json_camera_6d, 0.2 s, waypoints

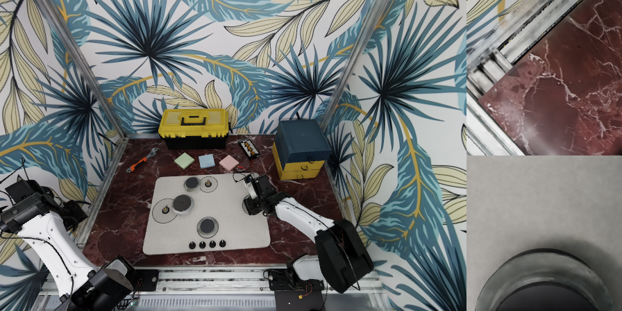R 86 203 893, -24 20 95, 88 -37 30, 63. L -520 215 665, -29 37 88, 68 -57 46, 52. Camera 888, 1 -62 -78
{"right": {"position": [0.086, 0.203, 0.893], "rotation": [-0.412, -0.906, 0.093, 0.880, -0.369, 0.298], "gripper": 0.063}, "left": {"position": [-0.520, 0.215, 0.665], "rotation": [-0.673, -0.734, 0.094, 0.682, -0.567, 0.462], "gripper": 0.052}}

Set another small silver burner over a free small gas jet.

{"right": {"position": [0.088, 0.211, 0.898], "rotation": [-0.413, -0.905, 0.104, 0.881, -0.368, 0.297], "gripper": 0.056}, "left": {"position": [-0.520, 0.215, 0.665], "rotation": [-0.673, -0.733, 0.093, 0.681, -0.567, 0.463], "gripper": 0.052}}
